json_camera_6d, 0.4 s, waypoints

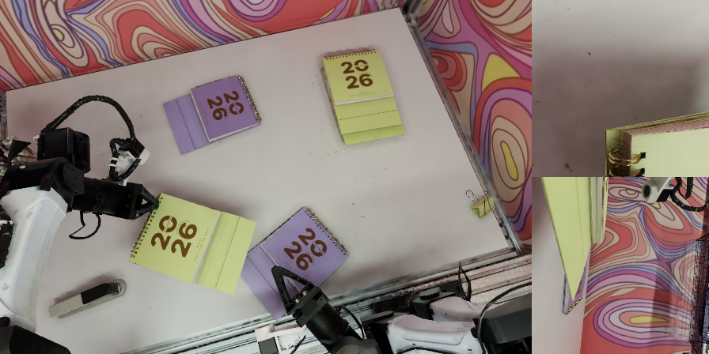R 27 177 625, -67 -69 28, -11 -28 -95, 57. L -236 54 698, 47 18 86, 87 9 -49, 15. Camera 790, 0 -29 -96
{"right": {"position": [0.027, 0.177, 0.625], "rotation": [-0.732, 0.670, -0.119, -0.105, -0.284, -0.953], "gripper": 0.057}, "left": {"position": [-0.236, 0.054, 0.698], "rotation": [0.161, -0.980, 0.113, 0.866, 0.086, -0.493], "gripper": 0.015}}

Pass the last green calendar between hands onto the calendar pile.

{"right": {"position": [0.027, 0.177, 0.625], "rotation": [-0.733, 0.670, -0.120, -0.104, -0.284, -0.953], "gripper": 0.057}, "left": {"position": [-0.215, 0.033, 0.677], "rotation": [0.021, -0.997, 0.076, 0.859, -0.021, -0.511], "gripper": 0.000}}
